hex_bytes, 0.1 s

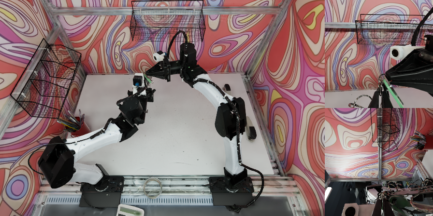R -70 567 572, -97 2 -23, 2 100 0, 2. L -94 583 542, 8 -11 99, 100 0 -8, 3. Camera 937, -2 83 56, 100 2 0

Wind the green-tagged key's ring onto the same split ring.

80C8017F4800800800FFF7EF8078058048DB801FFF
